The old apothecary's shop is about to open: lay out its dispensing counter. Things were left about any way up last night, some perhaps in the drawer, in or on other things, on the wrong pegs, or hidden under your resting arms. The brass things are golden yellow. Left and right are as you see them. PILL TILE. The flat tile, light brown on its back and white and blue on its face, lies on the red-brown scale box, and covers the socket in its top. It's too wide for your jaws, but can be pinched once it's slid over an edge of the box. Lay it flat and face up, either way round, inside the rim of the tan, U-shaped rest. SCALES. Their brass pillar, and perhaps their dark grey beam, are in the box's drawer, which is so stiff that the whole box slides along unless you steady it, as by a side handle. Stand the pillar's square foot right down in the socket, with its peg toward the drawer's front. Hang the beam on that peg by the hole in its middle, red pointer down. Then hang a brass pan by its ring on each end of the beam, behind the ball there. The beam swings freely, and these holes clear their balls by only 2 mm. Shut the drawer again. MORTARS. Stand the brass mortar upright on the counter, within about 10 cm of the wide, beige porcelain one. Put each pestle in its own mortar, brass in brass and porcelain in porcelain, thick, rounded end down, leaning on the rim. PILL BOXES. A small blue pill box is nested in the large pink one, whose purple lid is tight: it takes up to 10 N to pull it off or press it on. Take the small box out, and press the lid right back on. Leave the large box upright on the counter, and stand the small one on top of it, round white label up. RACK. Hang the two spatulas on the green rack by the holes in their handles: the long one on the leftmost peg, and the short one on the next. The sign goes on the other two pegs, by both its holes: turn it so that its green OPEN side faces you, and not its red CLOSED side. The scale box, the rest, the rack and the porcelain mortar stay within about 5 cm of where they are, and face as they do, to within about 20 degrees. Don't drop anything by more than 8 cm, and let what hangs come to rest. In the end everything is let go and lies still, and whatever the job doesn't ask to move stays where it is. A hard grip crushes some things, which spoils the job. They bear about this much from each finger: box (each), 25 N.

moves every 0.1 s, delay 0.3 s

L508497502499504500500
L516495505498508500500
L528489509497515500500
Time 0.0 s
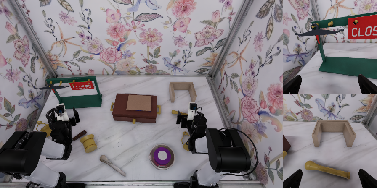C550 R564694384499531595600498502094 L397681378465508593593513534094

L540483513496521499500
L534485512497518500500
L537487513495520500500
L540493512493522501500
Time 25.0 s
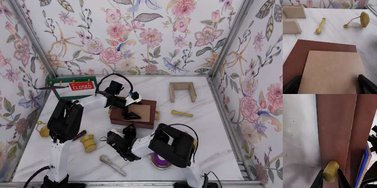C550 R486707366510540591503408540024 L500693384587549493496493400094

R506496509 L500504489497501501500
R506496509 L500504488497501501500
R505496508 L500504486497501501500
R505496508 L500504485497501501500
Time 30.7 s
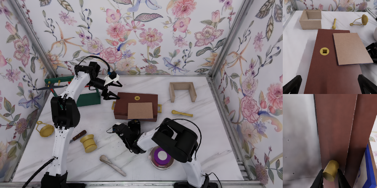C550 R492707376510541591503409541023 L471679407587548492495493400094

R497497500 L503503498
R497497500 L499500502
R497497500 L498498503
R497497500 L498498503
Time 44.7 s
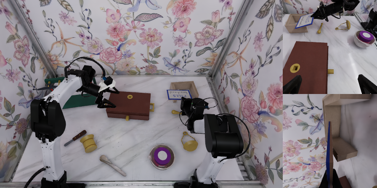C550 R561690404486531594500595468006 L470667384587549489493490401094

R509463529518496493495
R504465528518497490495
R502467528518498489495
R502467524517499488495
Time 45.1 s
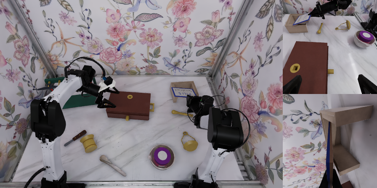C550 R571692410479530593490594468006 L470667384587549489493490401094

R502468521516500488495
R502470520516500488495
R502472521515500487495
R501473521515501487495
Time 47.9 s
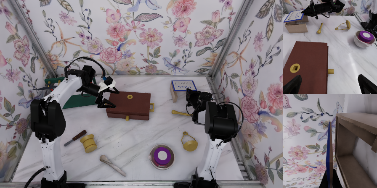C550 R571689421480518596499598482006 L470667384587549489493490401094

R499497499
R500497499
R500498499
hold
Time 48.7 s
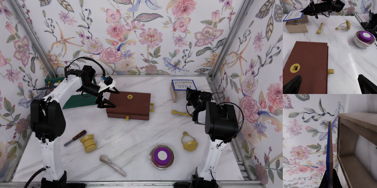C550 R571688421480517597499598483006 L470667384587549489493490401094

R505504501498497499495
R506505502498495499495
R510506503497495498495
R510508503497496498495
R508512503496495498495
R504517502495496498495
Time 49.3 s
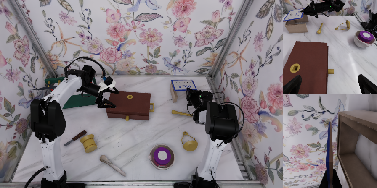C550 R572687421477516596499599483006 L470667384587549489493490401094

R502520502495497498495
R501524501495498499495
R501527501495499499495
R502529501495499500495
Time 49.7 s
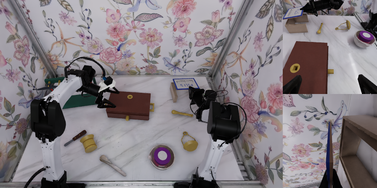C550 R574685422474516595501599484006 L470667384587549489493490401094

R503531501495500499495
R503531502496500499495
R503530502497500499495
R503529502
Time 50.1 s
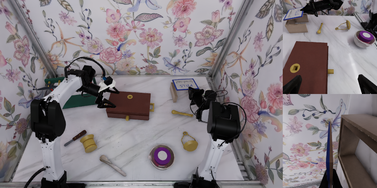C550 R574687422472517595501598483006 L470667384587549489493490401094

R503528501
R503525501
R503525501
R503525500
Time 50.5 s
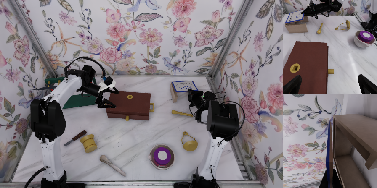C550 R574692422472518594501598481006 L470667384587549489493490401094

R503526500
R503524500497500499495
R502523500497500499495
R503523499496500499495
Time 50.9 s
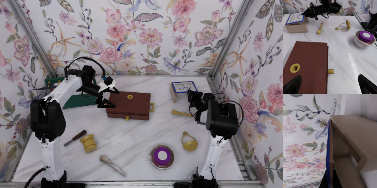C550 R574693422472518594501598482006 L470667384587549489493490401094

R503523499496500499495
R503523499496500499525
R502523499496500499525
R502522499495501500519
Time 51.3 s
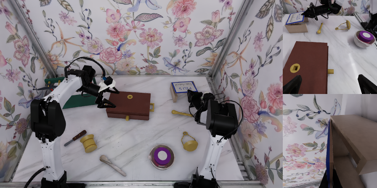C550 R574694422472517595501599483006 L470667384587549489493490401094

R502518499495501500500
R502512499496501500500
R502511499496501501500
R501512498495501501500
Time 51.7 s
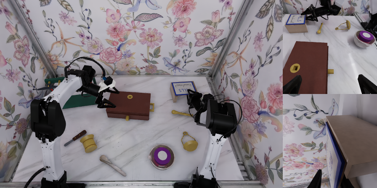C550 R574696423472517594502599483029 L470667384587549489493490401094

R500511498496501501500
R500509498496501501500
R500508498497500501500
R500506498
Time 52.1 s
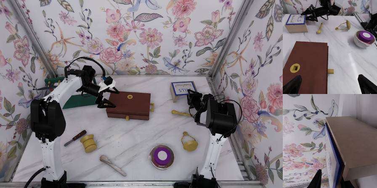C550 R574697423472517595503599483030 L470667384587549489493490401094

R499504499
R500502499
hold
hold
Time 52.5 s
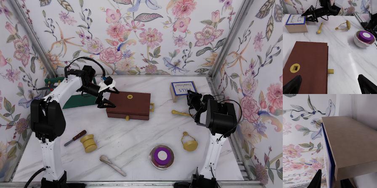C550 R574698423472519594502598481030 L470667384587549489493490401094

hold
R502500492
R504500484
R506500477
R505493476
R505487473
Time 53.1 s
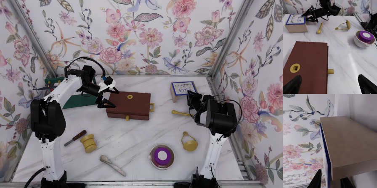C550 R575699422472520594502598480030 L470667384587549489493490401094

R504482471
R501476476503498500500
R498468484506497500500
R494473495507496500500
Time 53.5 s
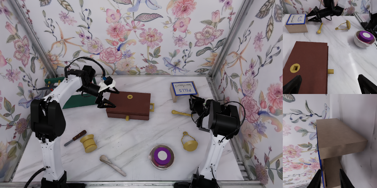C550 R578701414474522594501597478030 L470667384587549489493490401094

R492481501507496501500
R492487505507497501500
R492489507507497501500
R492492509507497502500
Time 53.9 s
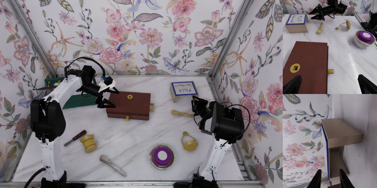C550 R579697410474520594500598479030 L470667384587549489493490401094

R492492511507497502500
R491491512508497502500
R490490512508497501500
R490490511508497501500
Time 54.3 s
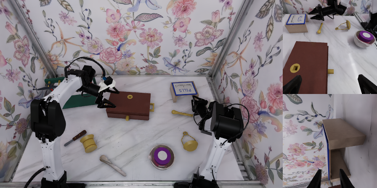C550 R579697411474518595500598482030 L470667384587549489493490401094

R491490511508497501500
R491490511507498502500
R491490511507498502500
R491491511507498502500
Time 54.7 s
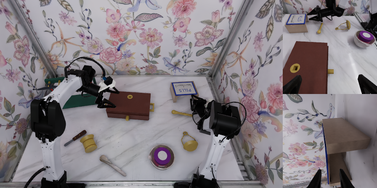C550 R578698413473514595499599485030 L470667384587549489493490401094

R492491511508498501500
R493492511507498501500
R492492511507498501500
R492491511507498502500
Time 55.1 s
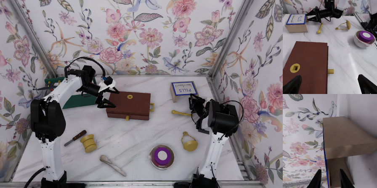C550 R577699416471511595497599488030 L470667384587549489493490401094

R492491511507499502500
R492492510507499502500
R492492510507499502500
R493491508506499501500
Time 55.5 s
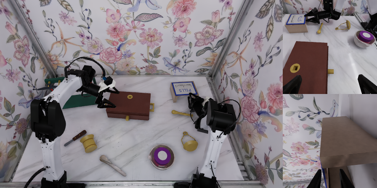C550 R576700419470507595496600492030 L470667384587549489493490401094

R495490505505499501500
R495489503505499501500
R495490503504499500500
R495491503504499500500
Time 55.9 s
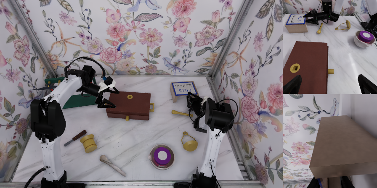C550 R575701421470504595495600494030 L470667384587549489493490401094

R496491502504499500500
R496492502503499500470
R497496501502499501470
R499498501501500501489
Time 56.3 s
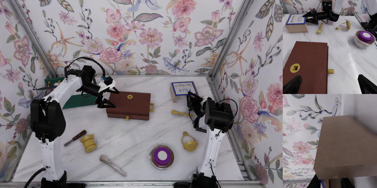C550 R575700422470503595495600496030 L470667384587549489493490401094

R499502500499500501495
R498502500498500501495
R499502500498500501495
R500502499
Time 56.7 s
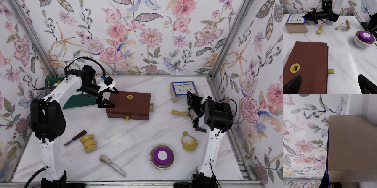C550 R574698422469499595496600500006 L470667384587549489493490401094

R501501499499500500495
R501501499499501499495
R502501499
R503501499498502498495
R504501499498502498495
R504502499498502498495
R503503499498502499495
R504503499498502499495
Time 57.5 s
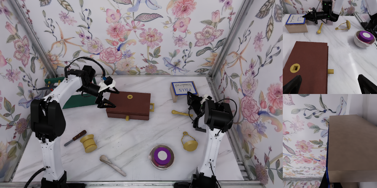C550 R574698422470499595496600500006 L470667384587549489493490401094

R504503499498502499495
R503503499
R504503499
R504503499
R504502499
R503502499
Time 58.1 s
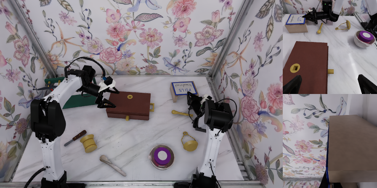C550 R574698422470499595497600500006 L470667384587549489493490401094

R503502499
R503502499
R503502499
R501503499
R501503499
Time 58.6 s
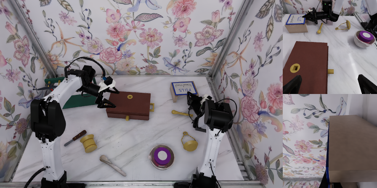C550 R574698422470500595498600500006 L470667384587549489493490401094

R501503499
R501503499
R501503499
R501503499
